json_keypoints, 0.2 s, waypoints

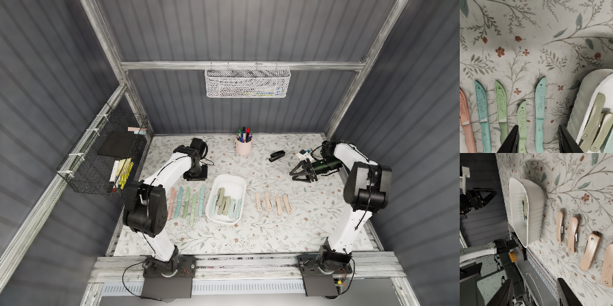R 326 -225 164, -4 86 -51, -4 -51 -86, 39. L 349 212 118, 21 -1 -98, -1 -100 1, 35. Camera -129 68 880, 64 -1 -77, -2 -100 0
{"right": {"points": [331.1, -327.9, 224.8, 327.2, -209.5, 189.4, 324.8, -239.5, 138.6]}, "left": {"points": [323.8, 213.5, 235.6, 348.7, 184.1, 118.7, 349.1, 239.5, 117.9]}}

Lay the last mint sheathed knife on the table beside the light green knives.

{"right": {"points": [331.0, -327.8, 224.8, 327.0, -209.2, 189.9, 324.7, -239.7, 138.2]}, "left": {"points": [323.0, 214.9, 242.0, 349.8, 184.2, 125.6, 350.2, 240.5, 124.5]}}
